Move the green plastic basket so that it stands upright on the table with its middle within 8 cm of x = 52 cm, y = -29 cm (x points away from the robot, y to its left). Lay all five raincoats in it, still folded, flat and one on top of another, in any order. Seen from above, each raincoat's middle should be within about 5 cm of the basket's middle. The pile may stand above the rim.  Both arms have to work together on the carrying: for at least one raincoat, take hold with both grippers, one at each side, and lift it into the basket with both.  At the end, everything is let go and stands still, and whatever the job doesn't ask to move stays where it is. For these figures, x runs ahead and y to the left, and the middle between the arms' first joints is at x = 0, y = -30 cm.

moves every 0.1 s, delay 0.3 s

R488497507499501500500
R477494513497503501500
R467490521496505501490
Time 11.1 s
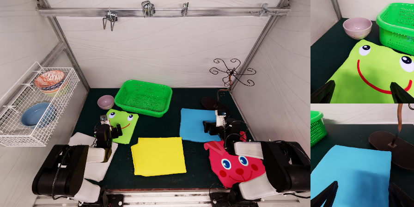C549 R584679366488549587599507510095 L429681362482546587598500521093

R465487526495507502490
R469491525493510502494
R483498516493510501500
R484500514491510501493
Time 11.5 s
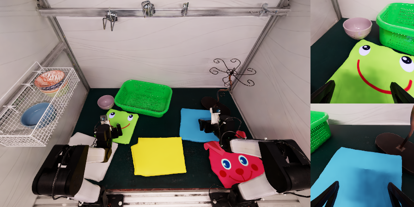C549 R573675371487550586599507511085 L429681362482546587598500521093

R481500515490511501493
R472495521490510501500
R477496515493508501500
R480499513492509501493
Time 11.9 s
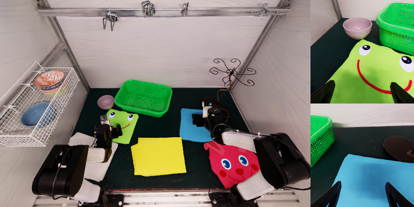C549 R565674377492555583600509504078 L429681362482546587598500521093

R480501513491510500493
R472498519490510501500
R478497514493508500500
R479497512492508501493
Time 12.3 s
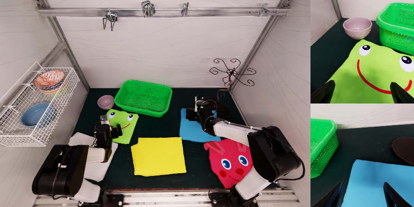C549 R556671383495560580599511498072 L429681362482546587598500521093

R480500512491509500493
R471497519490509501500
R478499512493507500500
R478500509492507500493
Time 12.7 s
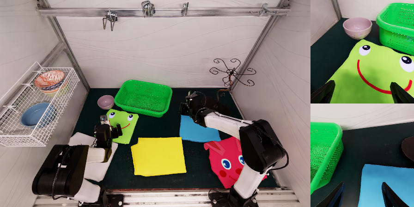C549 R547668388497564577599513494067 L429681362482546587598500521093

R479502509490508499493
R473498516491509500500
R478499510492507500500
R484503504492506499493
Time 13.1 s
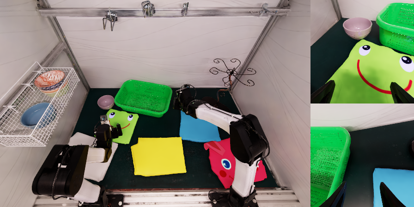C549 R536666395499569573598515487059 L429681362482546587598500521093

R490506502492506498493
R490505505493506498500
R490505504493506498500
R492505501494505498500
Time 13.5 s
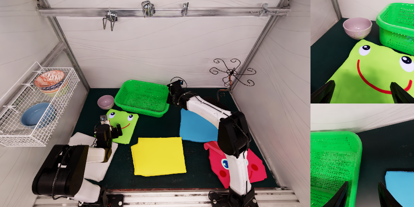C549 R527663401500572570597517483052 L429681362482546587598500521093

R495505500495504498500
R497506499495504497500
R497505500496504497500
R496505501496503497500
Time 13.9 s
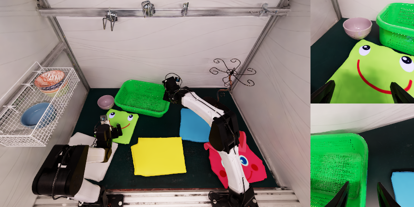C549 R523662403501574567596518480052 L429681362482546587598500521093

R496506500496503497500
R498506499497503497500
R501507497497502497500
R503507496498502497500
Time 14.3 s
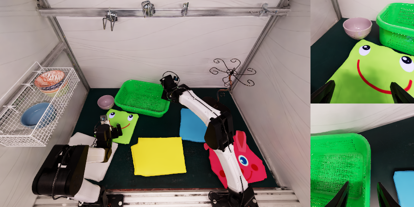C549 R521662404502575566596517478052 L429681362482546587598500521093

R503506498499502497500
R502506499499502498500
R502505499499502498500
R502505499
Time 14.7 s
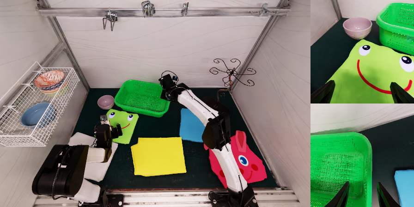C549 R521662404502576564596517477052 L429681362482546587598500521093

R501504499
hold
hold
hold
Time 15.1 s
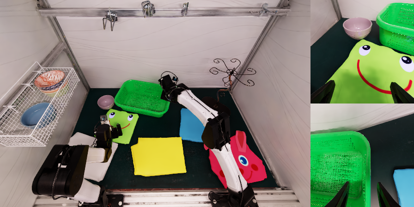C549 R521663404504577563596515475052 L429681362482546587598500521093

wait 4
R497507496500502500500
R495513492500503500500
R495521492
R497522494
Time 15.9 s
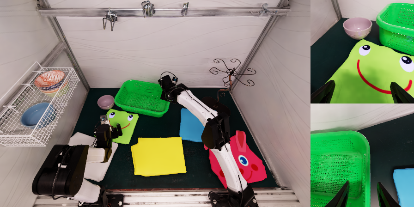C549 R521663404505577564596515475052 L429681362482546587598500521093

R499512500
R500499504504502503500
R500496505504501503500
R501497503504501502500
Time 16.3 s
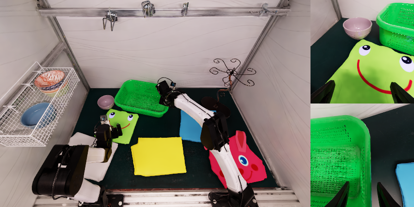C549 R520672401508579560596511473052 L429681362482546587598500521093

R502501502503501501500
R503502501
R502498502503501502500
R501499502503500502500
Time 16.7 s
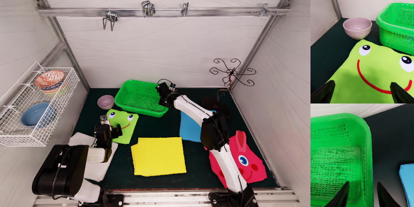C549 R519675401507578562595513473052 L429681362482546587598500521093

R501496501503500502460
R501493501503500502460
R501489502503500502468
R500488501503500502485
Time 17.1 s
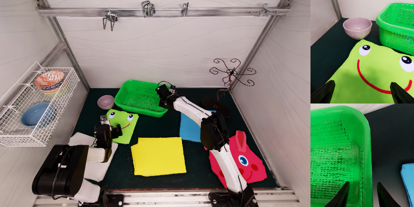C549 R520678401508578562595512472043 L429681362482546587598500521093

R501488501502500501486
R502488501502500501486
R502489500
R502489500
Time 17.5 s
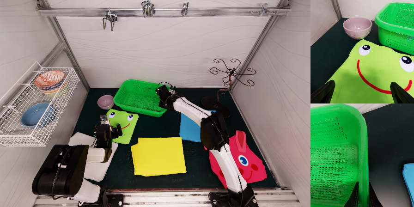C549 R519679401507578562595514472016 L429681362482546587598500521093

R502492500
R504497499
R504502498
R504503498499500497490
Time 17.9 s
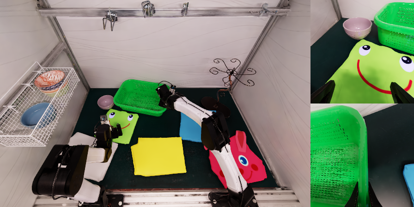C549 R519676402505577564595517472014 L429681362482546587598500521093

R504503498499500497490
R504503498
R503503498
R504503498
R504503498
R504503499
R503503498
R503503498
R503502499
R503502499
R503502500
R503502500
R503502500
R502501499
R502501499
R502502499
R502502500
R502503499
R502502499
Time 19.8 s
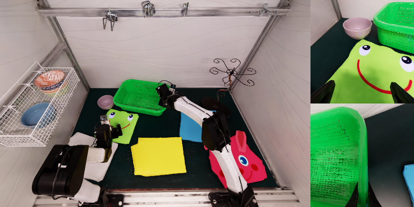C549 R518675402505576564595517473014 L429681362482546587598500521093

R509500499
R516497500499498499490
R528496499499497499490
R539494499499496499490
R546496498498495500490
R545497499499494501490
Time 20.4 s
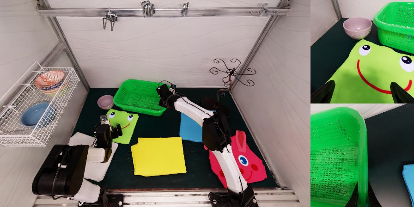C549 R519675401505576565595517473014 L429681362482546587598500521093

R529499501499494501490
R522501499500494502490
R517503498500493502490
R519504495499494503490
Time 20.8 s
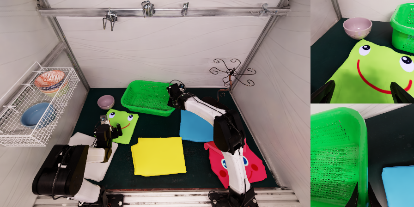C549 R534673399506576564596514474014 L429681362482546587598500521093

R515502497498494502490
R511503497499494503490
R508505496499494503490
R508505495499494503490
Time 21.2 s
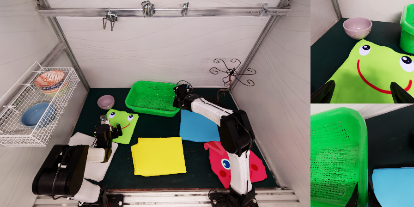C549 R541673398505576565596514476014 L429681362482546587598500521093

R508505495498494502490
R507505495498494502490
R506506495498494502490
R506506495498494502490
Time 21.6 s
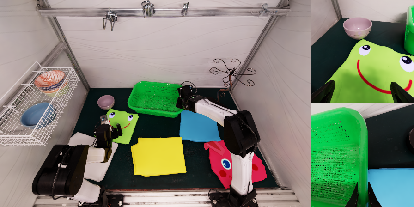C549 R545673397504575566596515478014 L429681362482546587598500521093

R505506495498494502490
R503505496498495501490
R500504496498495501490
R499504497498495501490
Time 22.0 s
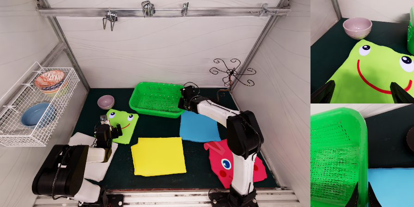C549 R547674397503575566596515478014 L429681362482546587598500521093

R499504497498495501490
R499504497497495501490
R499504497497495501490
R499504497497495501490
R497504497498496501490
R496504496498496501490
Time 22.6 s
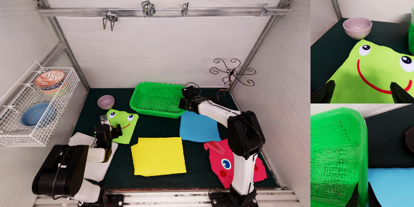C549 R548674397502575566596516479014 L429681362482546587598500521093

R495503496498497501490
R494503497498497501490
R494502497499497501490
R495502497
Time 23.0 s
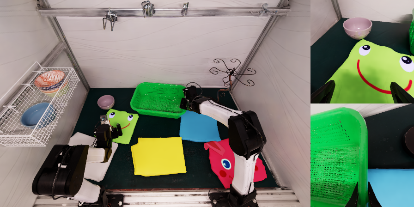C549 R549674397501576565597516480014 L429681362482546587598500521093

R496502498
R496502498
R496501498
R496501498
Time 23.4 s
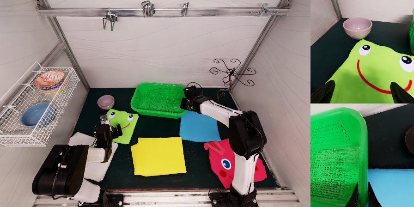C549 R549674397500576565597516481014 L429681362482546587598500521093

R496501498
R497501499
R497501499
R497501499
R497501499
R497501499
R497501499
R498501499
R498501499499500500534
R498501499499500500534
R498498502501502502526
R499485517508507508500
R501483521510509509500
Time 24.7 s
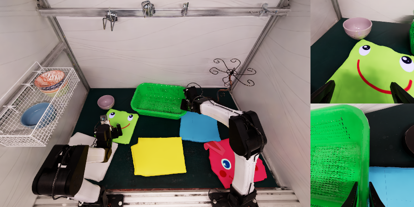C549 R549677393501580561598511485033 L429681362482546587598500521093

R499483520510509509500
R498484519509508508500
R499486516508507507500
R500488514506506505500
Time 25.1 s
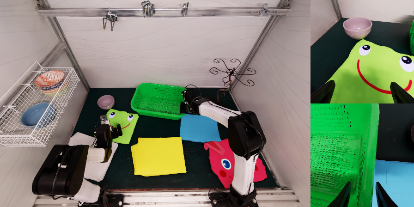C549 R548679391500581558599508488047 L429681362482546587598500521093

R500492510504504504500
R500495506502502502500
hold
R501503499
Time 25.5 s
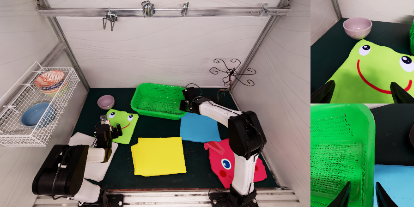C549 R548675395499578563597515483047 L429681362482546587598500521093

R501503498
R501503498
R500503498
R501503498
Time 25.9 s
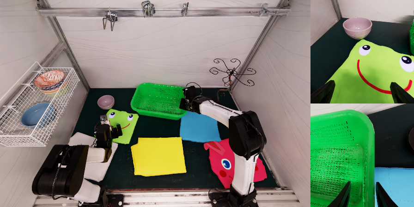C549 R548674396499577564597516482047 L429681362482546587598500521093

R501503499
R501503499
R501502499
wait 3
R500487498504501498500 L503499497499501499500
R500473498509501498500 L505497494498501497500
R497468485511501499500 L509493488496502495500
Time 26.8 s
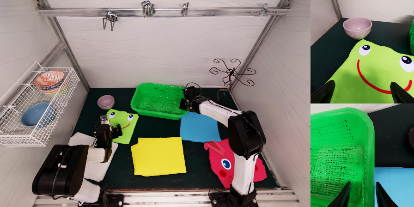C549 R548675395499577564597516482047 L429681362482546587598500521093

R495464471512500501500 L510489483494503493500
R492464470512499503500 L511492483493503493500
R489472469509498506507 L513500482491503493493
R489484468506498509507 L515508481490503493493
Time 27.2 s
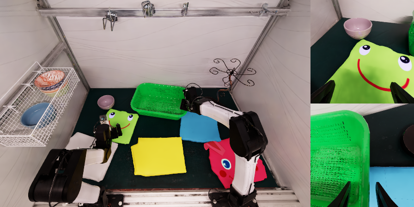C549 R549674393502576565597513481047 L429678360482547587598498521093

R491497461502498509500 L516508481490504493500
R488501458500496511500 L518505480491504492500
R484499458500495513500 L520505478490505492500
R483499458500494513500 L522507476490505491500
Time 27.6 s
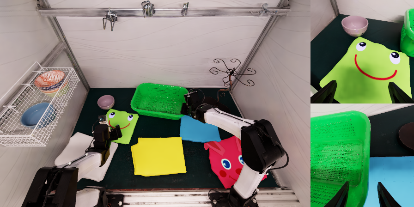C549 R548670382499573569597516484053 L432675355488552585598493518087

R483503454497494512505 L524510473489505491492
R483508451495493512505 L526511471488505490492
R484510452494493512500 L526513470487505490495
R485508452494493512500 L526514468486506489494
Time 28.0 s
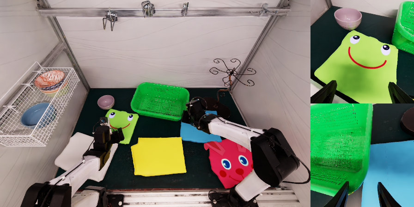C549 R545671370492573568596523487054 L438675350496557582598487514085

R484504454494493512500 L527515466486506489495
R484502455495493512500 L528514465486506489500
R484504454494493512505 L530514464485507490494
R486507452492493511505 L529514464485507490494
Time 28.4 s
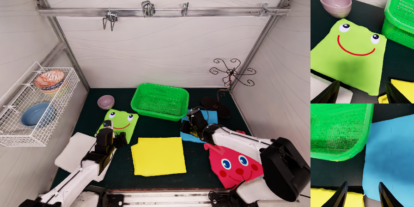C549 R542677353481578560595530491058 L447676341508564576597478508074

R487507455492493510500 L526514466485506491500
R489504465494495508500 L518511474488504493500
R491504469494495507500 L515511477489503494495
R493505472494496506500 L514509479490503494495
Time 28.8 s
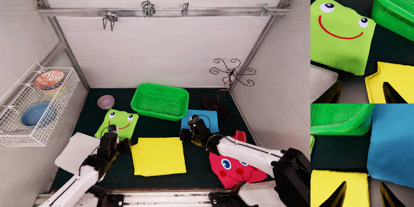C549 R539679342473579555593536495062 L456677333519570569595470503069

R494505472494496506500 L514507480492504495500
R495504474495496505500 L512506482493503495500
R495503477495497505500 L509506485493502496500
R496503480496497504500 L508506487494502497500
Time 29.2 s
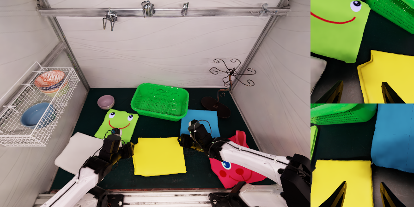C549 R537680335467580550592540497063 L461679327527574562594465502064

R496503481496497504500 L507506488494502498500
R497503481496497504500 L507505488495502498500
R497503481496497504500 L507505488495502498500
R497502482497497504500 L506504490496502498500
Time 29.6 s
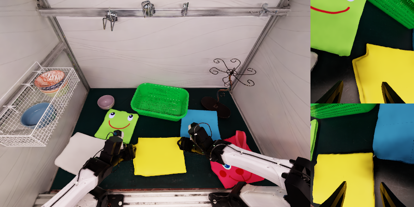C549 R536681331464581547591542497063 L464680324531575558592461501064

R497502485498498503500 L503504492496501499500
R498501488498498503500 L501504493497500499500
R498501490498499502500 L500503494
R499500491498499502500 L500503495
